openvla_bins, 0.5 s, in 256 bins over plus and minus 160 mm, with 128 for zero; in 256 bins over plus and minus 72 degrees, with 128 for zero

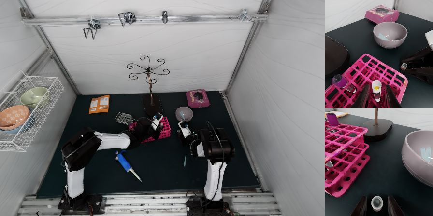R 107 153 994, -55 -31 77, 80 -47 38, 34. L -10 111 938, 59 -21 78, 75 51 -43, 26. Camera 876, -1 -64 -77

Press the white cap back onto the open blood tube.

128 127 128 128 128 128 94 128 128 128 128 128 128 69
